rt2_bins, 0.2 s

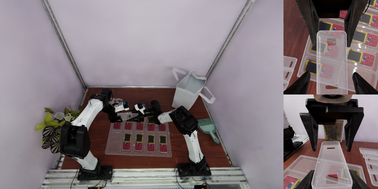R 321 98 145, -18 98 -2, 98 18 -2, 55. L 309 165 163, 7 -51 -86, -98 -18 3, 74. Camera -127 56 903, 65 -5 -76, -4 -100 3

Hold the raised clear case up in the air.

0 130 112 127 127 130 126 218 129 128 133 128 127 128 55
